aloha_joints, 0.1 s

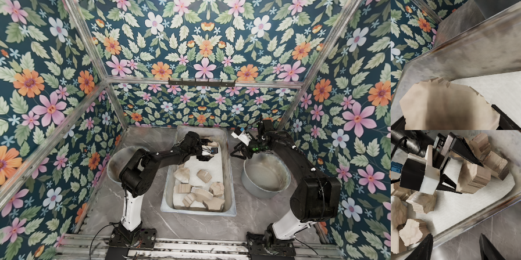R joints 6 94 83 -56 -42 -41, 356 -158 221, 20 69 -69, 85 -47 -22, 52. L joints -31 115 72 13 24 58, 425 -47 136, 43 -77 -47, -77 -5 -63, 78. Camera -118 34 865, 69 2 -72, 4 -100 1
[-0.549, 1.999, 1.258, 0.226, 0.426, 1.017, 0.84, 0.100, 1.639, 1.456, -0.979, -0.730, -0.711, 0.57]

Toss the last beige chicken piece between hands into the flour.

[-0.567, 2.055, 1.290, 0.201, 0.389, 1.021, 0.83, 0.100, 1.639, 1.456, -0.979, -0.730, -0.711, 0.58]
